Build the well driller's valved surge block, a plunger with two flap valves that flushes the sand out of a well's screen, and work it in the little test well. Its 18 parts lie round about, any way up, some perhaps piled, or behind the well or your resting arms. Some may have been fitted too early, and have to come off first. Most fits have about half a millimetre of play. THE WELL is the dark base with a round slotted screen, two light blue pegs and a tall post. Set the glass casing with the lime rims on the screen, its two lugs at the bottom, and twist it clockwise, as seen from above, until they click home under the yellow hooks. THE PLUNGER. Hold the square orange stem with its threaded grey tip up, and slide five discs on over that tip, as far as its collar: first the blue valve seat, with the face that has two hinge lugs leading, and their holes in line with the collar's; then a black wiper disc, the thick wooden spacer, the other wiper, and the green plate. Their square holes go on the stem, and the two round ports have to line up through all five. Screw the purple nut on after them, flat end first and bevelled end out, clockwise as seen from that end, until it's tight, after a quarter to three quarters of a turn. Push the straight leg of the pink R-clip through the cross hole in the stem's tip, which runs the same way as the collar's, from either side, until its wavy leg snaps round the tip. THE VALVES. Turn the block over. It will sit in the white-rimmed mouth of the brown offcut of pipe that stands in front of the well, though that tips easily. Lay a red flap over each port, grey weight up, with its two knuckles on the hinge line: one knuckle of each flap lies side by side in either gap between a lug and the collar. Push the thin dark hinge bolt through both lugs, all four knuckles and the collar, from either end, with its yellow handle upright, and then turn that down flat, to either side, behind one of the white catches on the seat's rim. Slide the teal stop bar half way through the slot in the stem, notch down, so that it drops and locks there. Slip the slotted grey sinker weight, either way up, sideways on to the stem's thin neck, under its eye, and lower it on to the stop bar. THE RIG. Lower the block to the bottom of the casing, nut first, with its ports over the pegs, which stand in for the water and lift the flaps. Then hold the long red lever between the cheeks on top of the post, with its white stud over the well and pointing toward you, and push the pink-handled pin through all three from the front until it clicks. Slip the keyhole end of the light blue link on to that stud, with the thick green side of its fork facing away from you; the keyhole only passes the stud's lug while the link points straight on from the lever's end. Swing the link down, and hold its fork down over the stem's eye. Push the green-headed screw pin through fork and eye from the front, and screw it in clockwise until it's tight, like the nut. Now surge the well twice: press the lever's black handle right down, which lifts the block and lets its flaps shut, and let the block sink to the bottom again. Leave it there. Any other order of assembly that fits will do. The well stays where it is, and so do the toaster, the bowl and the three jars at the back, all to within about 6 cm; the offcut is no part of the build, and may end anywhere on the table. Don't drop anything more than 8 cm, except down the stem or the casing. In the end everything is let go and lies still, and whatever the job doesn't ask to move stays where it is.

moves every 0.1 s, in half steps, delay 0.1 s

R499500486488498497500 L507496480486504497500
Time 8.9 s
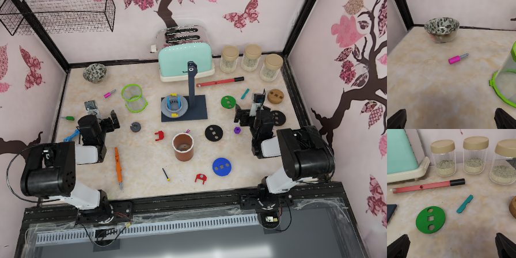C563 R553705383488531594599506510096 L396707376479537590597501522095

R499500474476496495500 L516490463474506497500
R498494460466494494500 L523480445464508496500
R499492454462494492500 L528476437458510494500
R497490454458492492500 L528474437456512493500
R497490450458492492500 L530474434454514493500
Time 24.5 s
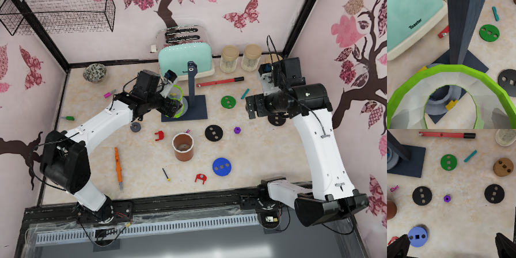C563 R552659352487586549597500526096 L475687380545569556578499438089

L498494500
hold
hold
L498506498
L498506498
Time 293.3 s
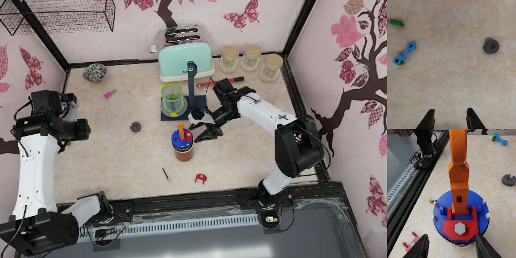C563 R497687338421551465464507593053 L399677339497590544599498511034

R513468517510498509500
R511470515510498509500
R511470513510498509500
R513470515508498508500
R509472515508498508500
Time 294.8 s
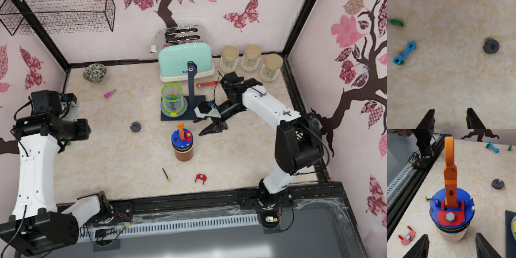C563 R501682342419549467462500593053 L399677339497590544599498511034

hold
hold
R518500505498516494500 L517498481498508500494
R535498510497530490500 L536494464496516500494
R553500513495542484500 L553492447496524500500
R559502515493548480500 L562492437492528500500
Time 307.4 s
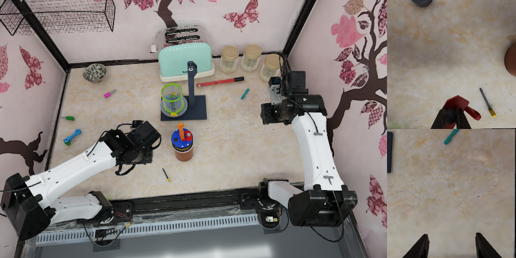C563 R564677354494590543599500513053 L447701326495595532600502508011

L498524574517454491490
L496520564514462493490
L492528564512458495490
L494528570514456493490
L494520564514462493490
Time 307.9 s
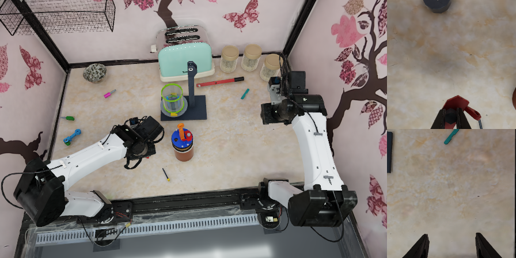C563 R564677354494590543599500513053 L445711335488594531594501533011

L494526568514460495490
L496528572516456493490
L494520564514462495490
L497522554514468495490
L501518548514476495490
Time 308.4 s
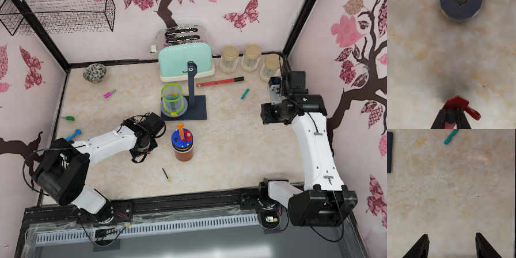C563 R564677354494590543599500513053 L443721340481594527586502551011

L502524538512482497490
L496532528510488501490
L497516520510492501490
L497504520510494501490
L497504516508494498518
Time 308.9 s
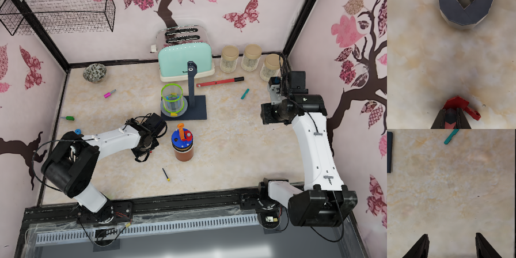C563 R564677354494590543599500513053 L443726343480594528582501557011

L497504516506494498518
L497502514506494500515
L497498514504494500500
L497496514504496500500
L499496512
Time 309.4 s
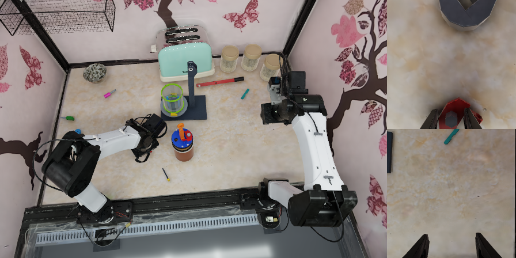C563 R564677354494590543599500513053 L442727343480594529582500558028

L500480504502498500500
L502466492500498502500
L507450486
L509438482
L515428485
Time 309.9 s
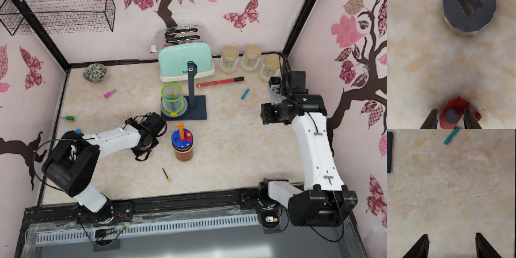C563 R564677354494590543599500513053 L442725344479594528580500560028

L517424485506502498500
L513438489
L505456488
L501470488
L502474492
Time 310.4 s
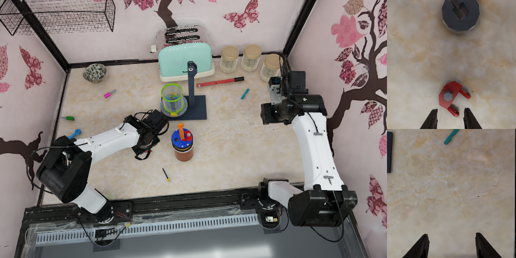C563 R564677354494590543599500513053 L444718343479593529580499560028

L504474494
L506476498
L504482500
L502492500
hold
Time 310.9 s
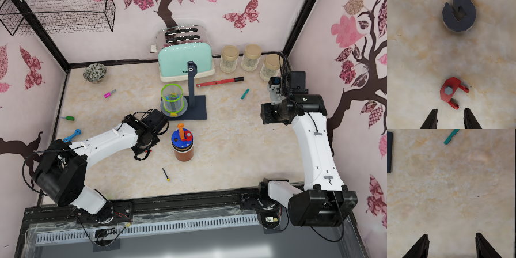C563 R564677354494590543599500513053 L445715342479593531580498560028

hold
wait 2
L502502504502508498500
L502502506506516496500
L502502506508524494500
L500504506508528494500
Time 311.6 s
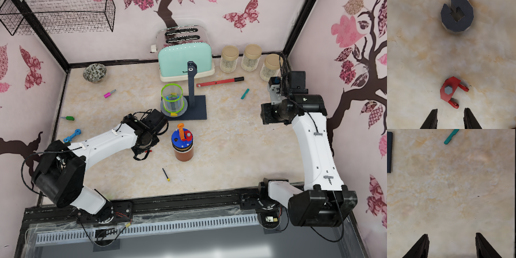C563 R564677354494590543599500513053 L445714342482592533583497556028

L502506506508530494500
L503508510508530492500
L506510508508532492500
L508508508509532490500
L506508508511540491500
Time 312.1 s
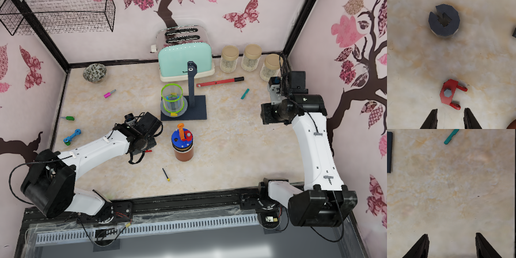C563 R564677354494590543599500513053 L444714343488591540590493543028

L504508506511548489500
L502508504513556491500
L506506504515560491500
L512506507517564489500
L516504509517566489500
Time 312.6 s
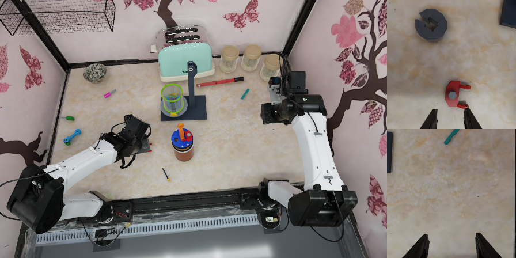C563 R564677354494590543599500513053 L441715342503588547598488518028

L518502509515558489500
L522500509515552489500
L524500507515546487500
L520500505513544487500
L518498505515550487500
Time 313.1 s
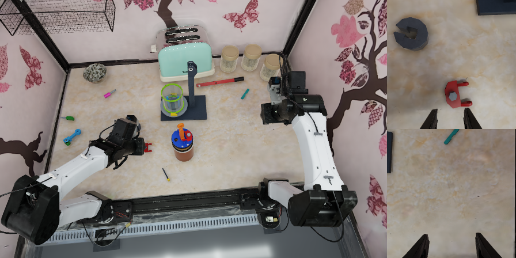C563 R564677354494590543599500513053 L440716343520585548598484488028

L516496503517556485500
L516498501521562485500
L516498497521566485500
L518496499523568485500
L518494501525570485500
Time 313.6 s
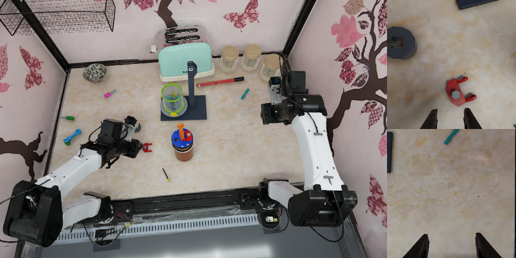C563 R564677354494590543599500513053 L439716343535582546591481464028

L516498499525570485500
L514504493523570485500
L512502493523568485500
L512498493523568485500
L512492495523568485500
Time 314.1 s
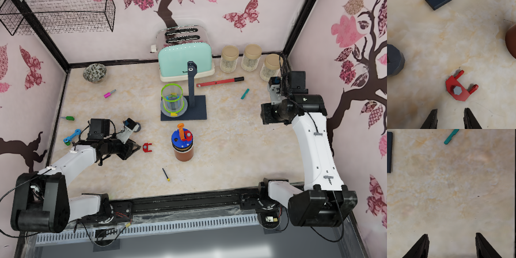C563 R564677354494590543599500513053 L437718343552576537574481435028

L512488497523568483500
L513490491521566481500
L513492483517566479500
L513492477515564479500
L513490477515564477500
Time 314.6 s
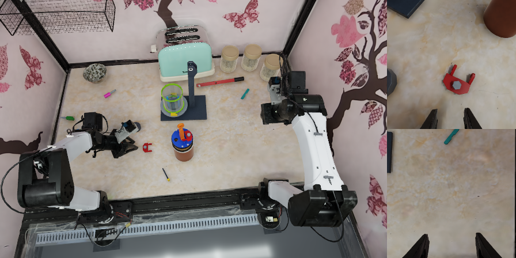C563 R564677354494590543599500513053 L435718344565572522546485413028

L511490483517554479500
L511490491517546479500
L510490495517538481500
L510492501519534481500
L510492499513524481500
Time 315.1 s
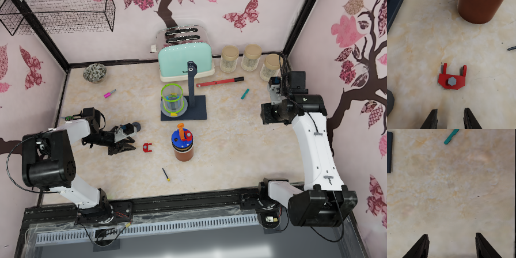C563 R564677354494590543599500513053 L435718344571569508518493402028

L512492495507514482500
L514490493503508482500
L514490495501504482500
L514490497499502482500
L514490497499500482500
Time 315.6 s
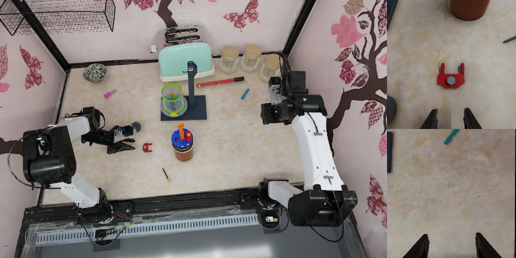C563 R564677354494590543599500513053 L435718344573568505509498400028

L512492497497498484500
L510492499499498488500
L508496498498498492500
L504498498
hold
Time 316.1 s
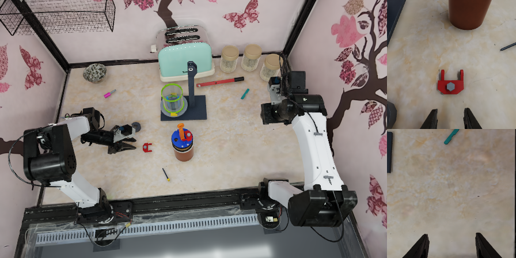C563 R564677354494590543599500513053 L436717344577563506509497400028

L500502496
L500504498
L500504496
L500504496
L500504496
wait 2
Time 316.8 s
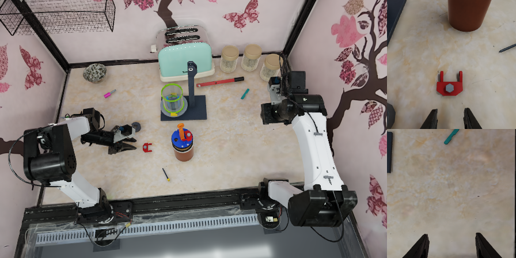C563 R564677354494590543599500513053 L436717344578563505509497401028

hold
hold
L512514509506500502500
L521524515508500502500
L521522515508500500500
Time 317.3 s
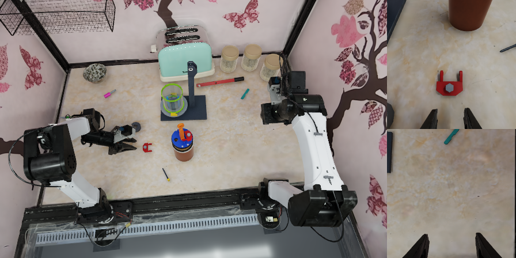C563 R564677354494590543599500513053 L437718344578563506510497401028

L523522517508500500500
L521520517508498500500
L521520513
L517512513
L513510513
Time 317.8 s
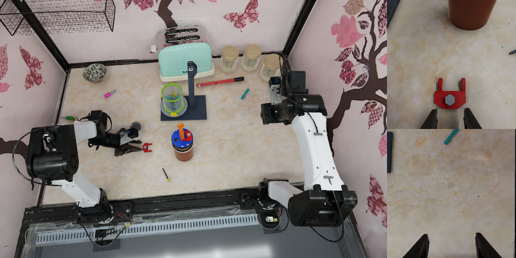C563 R564677354494590543599500513053 L441722345577563507510499401028

L512510509502498500500
L514512503498500500500
L516514503
L516514503
L514512503
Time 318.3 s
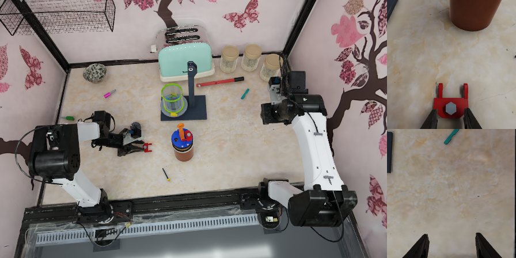C563 R564677354494590543599500513053 L443724345577563507511498401028

L508506504
L504504506
L502502506
L502502504
L502502504
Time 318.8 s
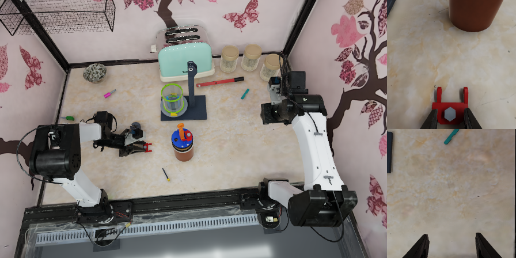C563 R564677354494590543599500513053 L444725345577563507511498401028

L502502504
L502502502500500500472
L502500502500500500472
L500500502500500500489
L500500502500500500489
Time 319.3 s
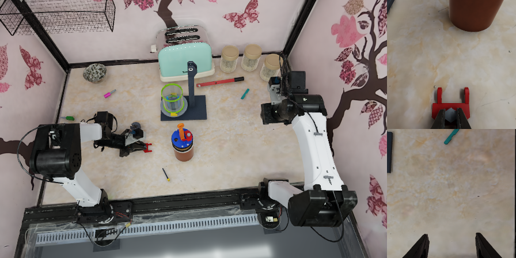C563 R564677354494590543599500513053 L445725345577563507511498401011

L500500502500500500489
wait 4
L500478498
L500456496498500500490
L506426496
L512400497502496500490
L529382488502492502490
L541378476498486502490
L550378473496482502490
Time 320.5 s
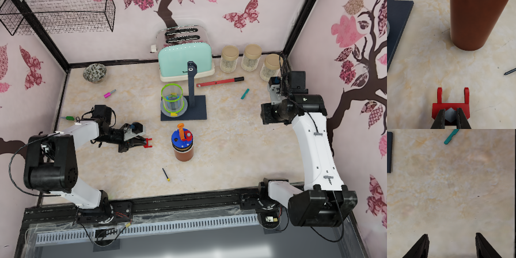C563 R564677354494590543599500513053 L448711345577563509512500401011

L549378477496476502490
L555384481498470504490
L559390485500464504490
L573396482500462500490
L581400485500458494490
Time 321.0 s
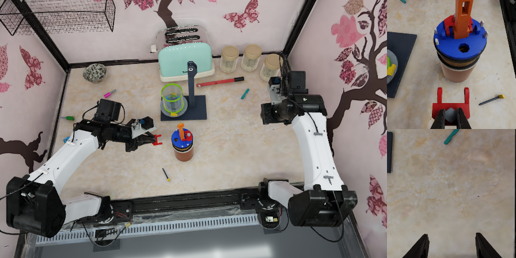C563 R564677354494590543599500513053 L462690338576564515519500402011

L560430501500464494490
L533456520502470494490
L510476535504474494490
L510482531506484496490
L515484523508490494490
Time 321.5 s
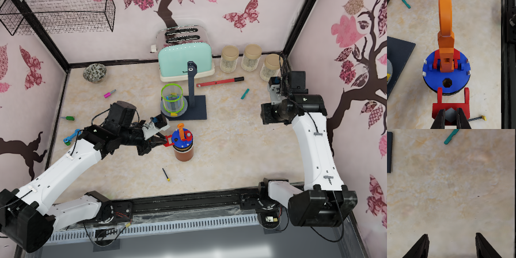C563 R564677354494590543599500513053 L472683334573565521531495405011

L517484519510494495490
L513480519512494495490
L509480521512494495490
L505482520512494497490
L503482518512496497490
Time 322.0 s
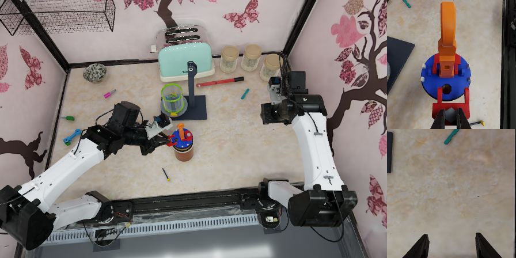C563 R564677354494590543599500513053 L474684335573565521533493406011

L501482518512496497490
L501480518512496497490
L501482514512498497490
L501484510508498496490
L500486506506500498490
